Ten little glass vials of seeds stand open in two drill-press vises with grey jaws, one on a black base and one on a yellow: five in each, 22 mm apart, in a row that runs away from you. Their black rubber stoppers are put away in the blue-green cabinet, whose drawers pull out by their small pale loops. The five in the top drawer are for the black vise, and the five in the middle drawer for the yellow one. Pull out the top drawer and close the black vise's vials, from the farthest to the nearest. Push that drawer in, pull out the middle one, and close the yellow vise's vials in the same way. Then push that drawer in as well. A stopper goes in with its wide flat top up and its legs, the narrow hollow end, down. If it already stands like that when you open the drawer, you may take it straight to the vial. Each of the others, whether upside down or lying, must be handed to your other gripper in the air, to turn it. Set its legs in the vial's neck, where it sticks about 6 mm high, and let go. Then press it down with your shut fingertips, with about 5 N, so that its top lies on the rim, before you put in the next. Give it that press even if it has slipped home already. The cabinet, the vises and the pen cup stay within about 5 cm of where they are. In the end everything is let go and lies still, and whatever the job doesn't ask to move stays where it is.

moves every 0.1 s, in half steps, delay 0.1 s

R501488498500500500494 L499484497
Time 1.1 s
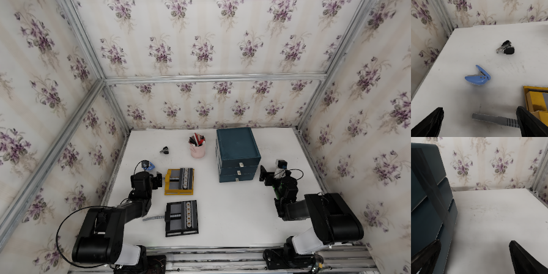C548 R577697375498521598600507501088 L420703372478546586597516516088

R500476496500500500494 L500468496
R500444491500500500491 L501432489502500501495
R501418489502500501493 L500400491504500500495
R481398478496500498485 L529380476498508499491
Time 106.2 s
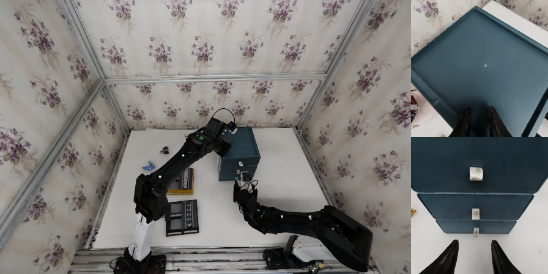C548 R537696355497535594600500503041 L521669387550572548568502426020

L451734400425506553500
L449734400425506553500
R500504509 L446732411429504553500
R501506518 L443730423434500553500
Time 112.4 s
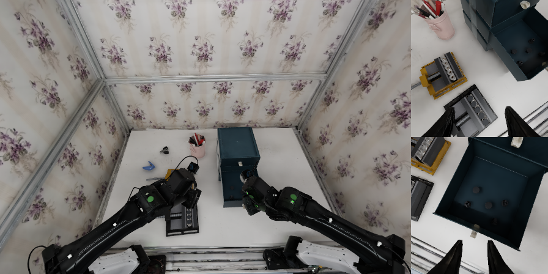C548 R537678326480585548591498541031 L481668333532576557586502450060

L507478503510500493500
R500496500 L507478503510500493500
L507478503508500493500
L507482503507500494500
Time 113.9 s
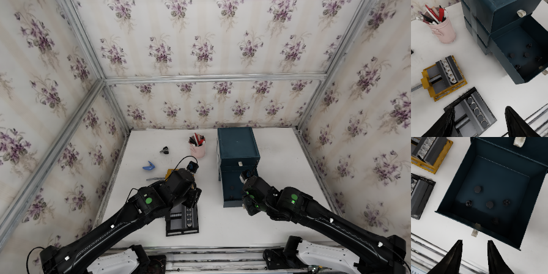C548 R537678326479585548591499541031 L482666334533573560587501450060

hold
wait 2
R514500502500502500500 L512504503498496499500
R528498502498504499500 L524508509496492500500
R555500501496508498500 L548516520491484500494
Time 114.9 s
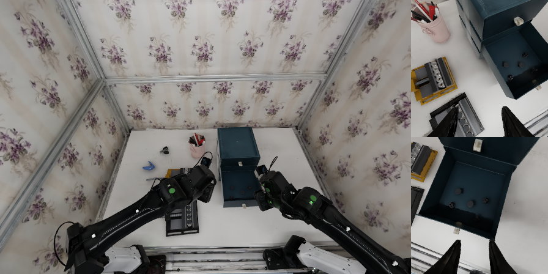C548 R555673329485583553596501527039 L499669340527578557592497461048

R608528477480498491500 L598544545476444504494
R580528475481490493500 L587556540475444506490
R558526478482486496500 L580566537474444508493
R530524483485480500500 L553592524477452511490
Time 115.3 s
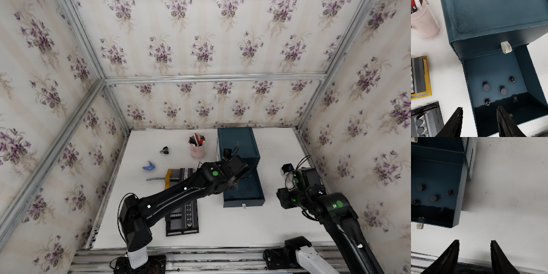C548 R575674328495586551599497515039 L522674349516583554598491485036

R515518487488480501500 L531612514480460515493
R497514492492482503500 L495618497484474517500
R487512494494484504500 L485604495491484516500
R484510497495486506500 L480578495495490511500
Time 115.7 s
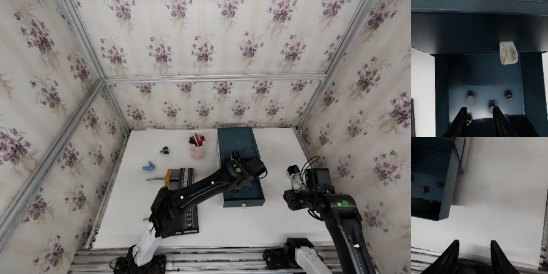C548 R579675326494587548598496519039 L528689351506587548600493500030

R486510498495490506500 L484562497498494508500
R487510499495492506500 L487542499499496506500
R488510497493494506500 L486530498500498509500
R490510498494494504500 L486520498500498509500
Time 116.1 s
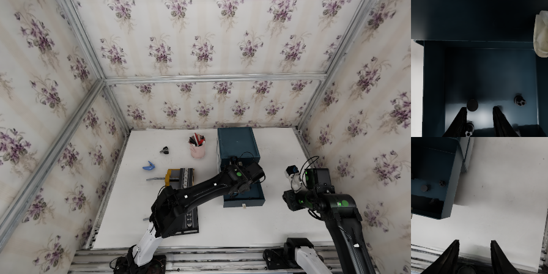C548 R578675326492588547598497522039 L528694351506587548600492501030

R495508497497496503500 L484520497499498511500
R496504498 L480520495498498510500
L481520493497498512500
L481520493498498510500
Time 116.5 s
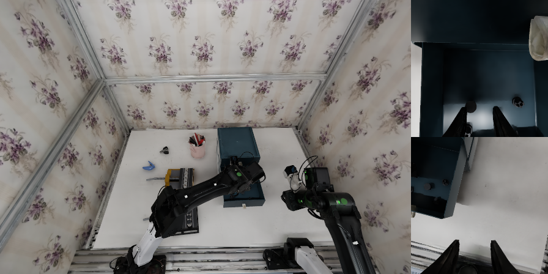C548 R577675326490588546597499524039 L527694351506587549600493502030

R501504498 L485516495498498510500
R501504498 L487516494498500508500
L493508497
L496508498
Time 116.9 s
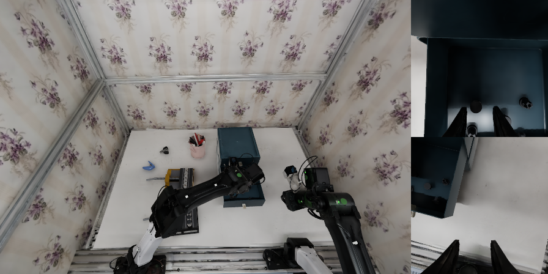C548 R577676326490588546597499524039 L526696351502587549600496502030

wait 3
L499512497497500503500
L498520495495502506500
L498526495495502506500
L500526496495500506500
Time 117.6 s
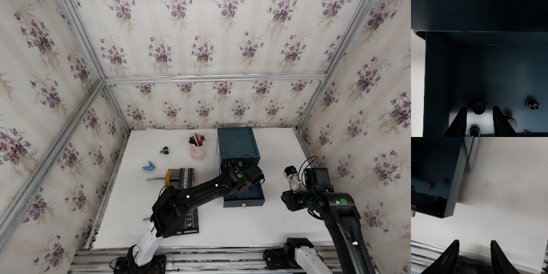C548 R577676326490588546597499524039 L525699350500588547600499502030

L502518496
L501516498
L503508499499500502500
L503504499
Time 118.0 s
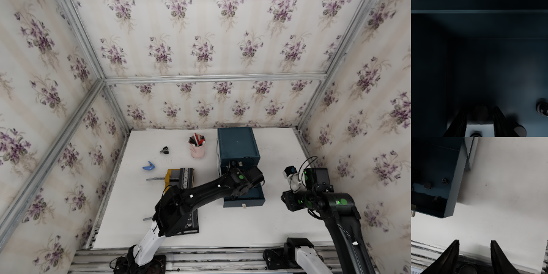C548 R577676326490588546597499524039 L525701350497589546600502502030

L504504500
hold
L504496502
L504494502
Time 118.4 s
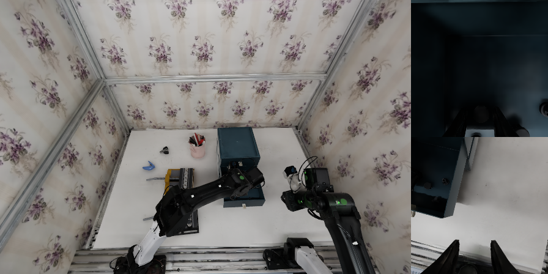C548 R577676326490588546597499524039 L525703350497589545600503502030

L504494502
L504494502
L504494502
L504494502
L504494502
L502496501
hold
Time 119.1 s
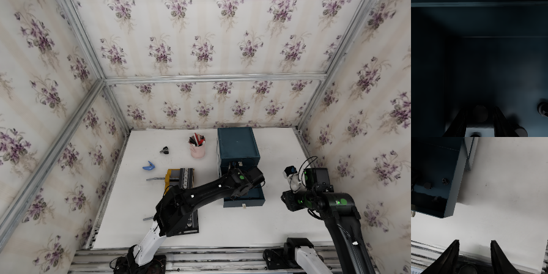C548 R577676326490588546597499524039 L525702350497589546600502502030

hold
hold
L500500500500502500484
L500500500500502500484
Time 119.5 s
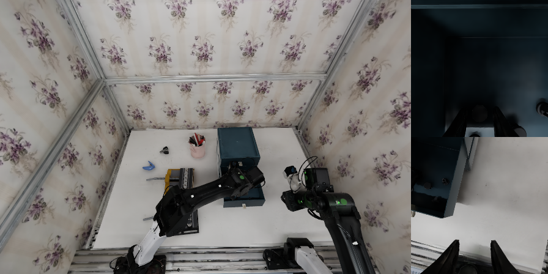C548 R577676326490588546597499524039 L525702350497589546600502502022

L500500500500502500491
hold
hold
hold
L500500500500500500484
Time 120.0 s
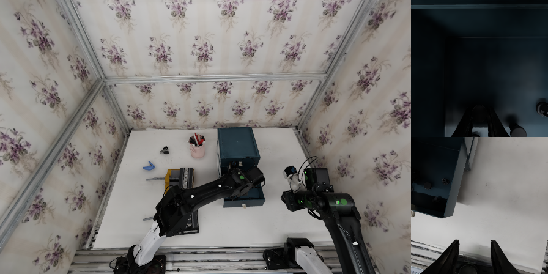C548 R577676326490588546597499524039 L525702350497589546600502502016

L500500500500500500484
L500500500500500500486
L500500500500500500486
L500500500500500500486
L500484500
L500470500
L500438500
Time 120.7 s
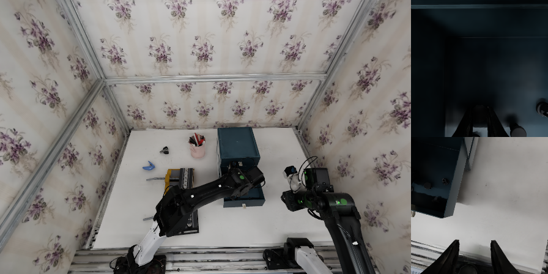C548 R577676326490588546597499524039 L525700350497589546600502502015

L500410500
L471396511
L438402520497502505490
L394444535495504511490
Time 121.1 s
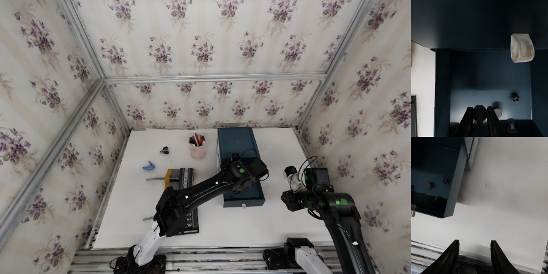C548 R577676326490588546597499524039 L526687351501588548600499501015

L361458557497504505490
L351472570
L364482576503508493490
L387496578508512488490
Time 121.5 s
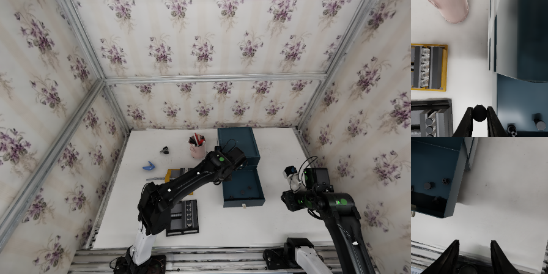C548 R577676326490588546597499524039 L500685361493589545600506504015

L397510576508516488490
L400514577509516489490
L401512582510518487490
L411518578512516488490
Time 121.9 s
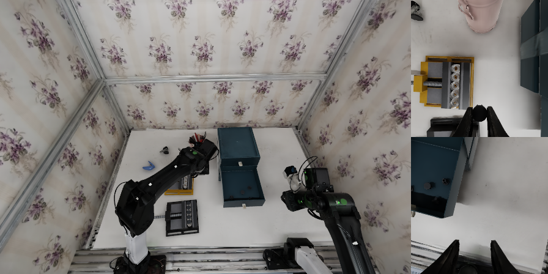C548 R577676326490588546597499524039 L479692371494590544600506502015

L420528573512516488490
L459538551514516489490
L492544536514514489490
L515532525514512489490
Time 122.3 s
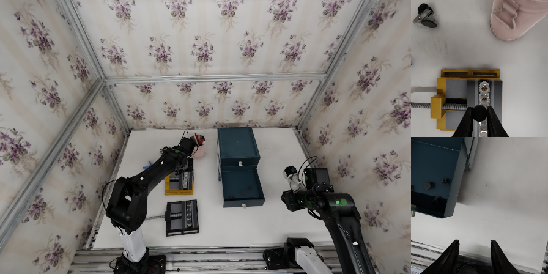C548 R577676326490588546597499524039 L465702378495590544600506499015

L522518523512510488490
L520504523509506489490
L517498516507504490490
L513500510504504491490
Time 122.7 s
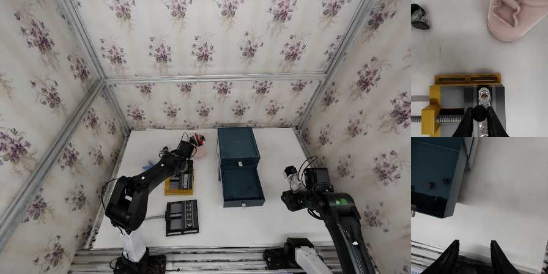C548 R577676326490588546597499524039 L466704380499588548600503497015

L510502507503504493490
L511502505503504495490
L511500505503502495490
L508498506
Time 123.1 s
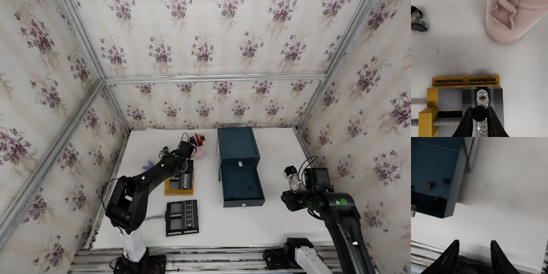C548 R577676326490588546597499524039 L467704380500587549600502496015

L505500504
hold
hold
hold
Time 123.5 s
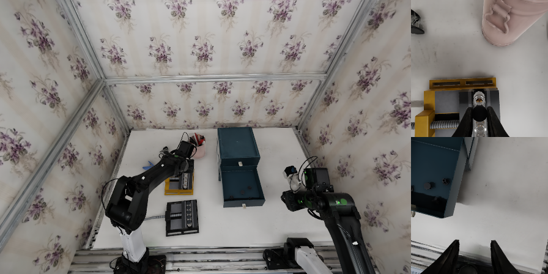C548 R577676326490588546597499524039 L468704381502587550600500495016

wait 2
L497506497497500501508
L497512497495500502500
L497516497495500502500
L497518497494500504500
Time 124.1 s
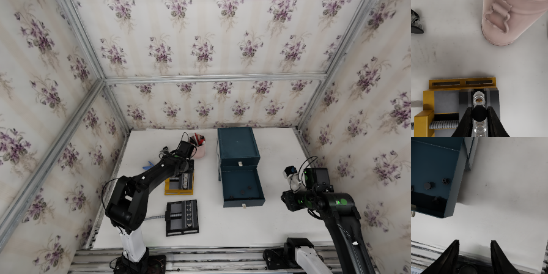C548 R577676326490588546597499524039 L468705381502587549600501495016

L497516497495500502500
L497514497495500502500
L497514497
L500518496494500504500
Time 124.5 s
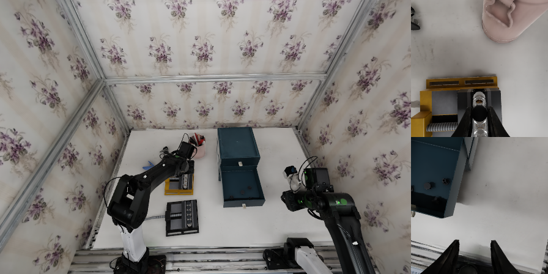C548 R577676326490588546597499524039 L468707380502588547600501495016

L499518497494500504500
L497522497494500504500
L495524496492500503500
L496520494492500503500
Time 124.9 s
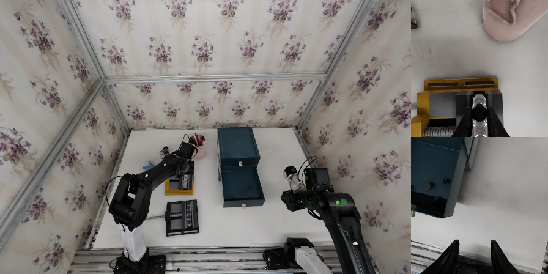C548 R577676326490588546597499524039 L468709381501588547600502495016

L498514495495500502500
L499512493495500502500
L499512493495500502500
L497512492495500502500
L496512494495500502500
L496512494495500502500
L497512492495500502500
L499512493495500502500
L499506497497500501514
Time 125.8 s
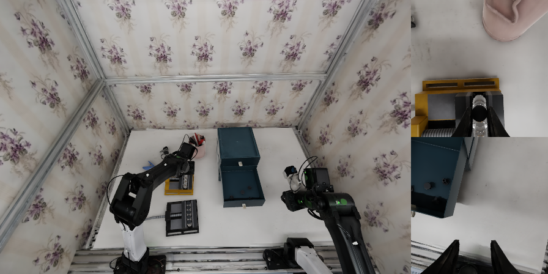C548 R577676326490588546597499524039 L468709381501588547600502495016

L500502500500500500514
L500496500500500500509
L500480504505500498500
L501460507511500496500
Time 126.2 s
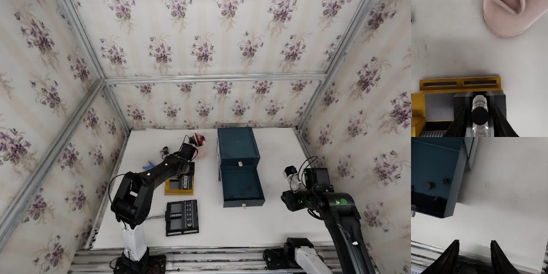C548 R577676326490588546597499524039 L468711380500589545600502495029

L503442508514500493500
L505438509517500492500
L506432511519500493500
L504438511517500492471
L504446511516500494471
L502460510511500496485
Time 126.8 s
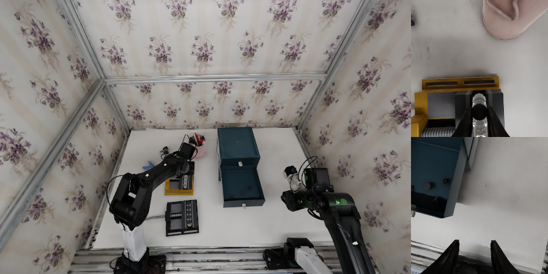C548 R577676326490588546597499524039 L468709380501589546600502495015

L503470508510500498486
L503480508507500499486
L501490507505500498490
L499498506503500499490
L499504506502500501490
L495526487491500505490
L489548466480502506490
L486560454474502508490
L479572444469502510490
L479572444468502512490
L480570447471502511490
L480570447471502511490
L480570447471502511490
L480570447471502511490
L480570447471502511490
L480570447471502511490
L480570447471502511490
L490536473489500506516
L500500500507498499516
L498502499504498500513
L499492506507498499500
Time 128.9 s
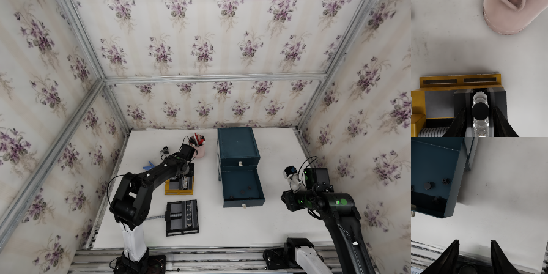C548 R577676326490588546597499524039 L468711379501589545600502495030

L498492504507498499500
L498492504507498499500
L498492504
L497492501
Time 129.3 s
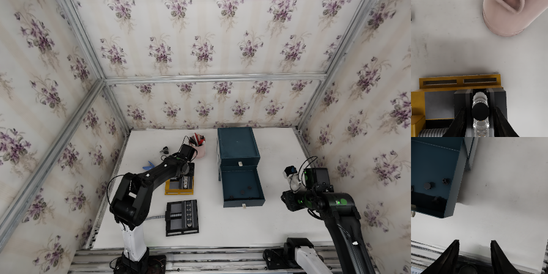C548 R577676326490588546597499524039 L468711380501589546600501495030

L497492501
L497492501
L497492501
L497492501
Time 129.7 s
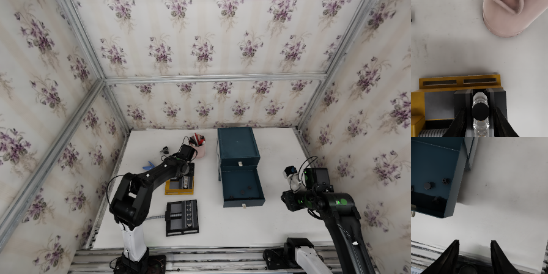C548 R577676326490588546597499524039 L468711380501589546600501495030

L499484502
L501476503505500498500
L502450505511500494500
L503422508518500490500
L503416512522498490500
L502412519525498489500
L502430519519498491471
L501452516514498493471
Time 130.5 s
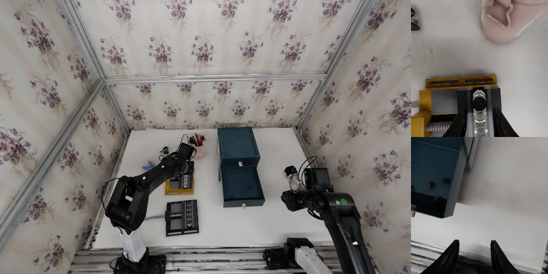C548 R577676326490588546597499524039 L468706380503586550600499495011

L503472512511500496489
L503486512508500497500
L501498512503498497500
L501508512501498498500
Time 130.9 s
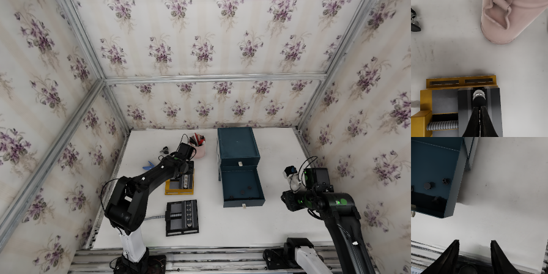C548 R577676326490588546597499524039 L468706380503587550600499495000

L502516510500498500500
L502516510500500500500
L502522510497500501500
L501528507497500503500
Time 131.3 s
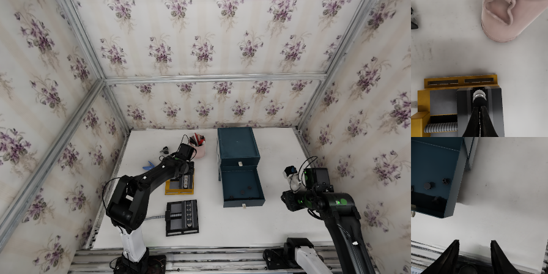C548 R577676326490588546597499524039 L468708380503587550600500495000

L490556473480500506500
L479586440464500512500
L479578440465500510500
L478574442466500511500
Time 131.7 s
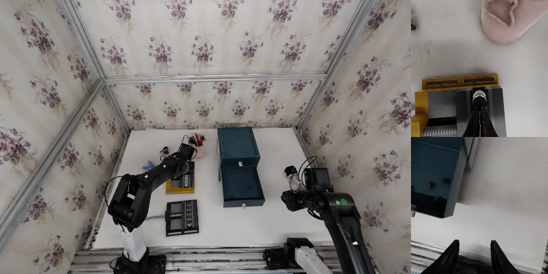C548 R577676326490588546597499524039 L469709381503587550600500495000

L478572443466500511500
L478572442466500511500
L478572442466500511500
L478572442466502511500
L478572442466502511500
L478572442466500511500
L481558450471500511500
L483544457474500508500
L487512470482500505514
L490480482491500505508
L500434476495504502505
L511384476504508500500
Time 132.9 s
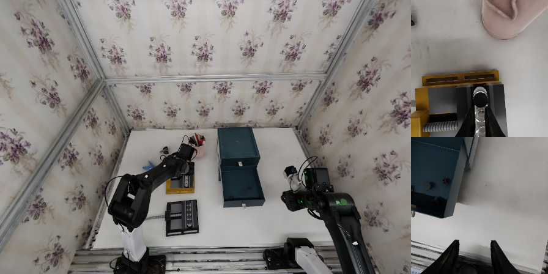C548 R577676326490588546597499524040 L468709379501589545600502495007

L557368462507530499506
L601360452510552498506
L639382437507572499510
L646410426501582503506
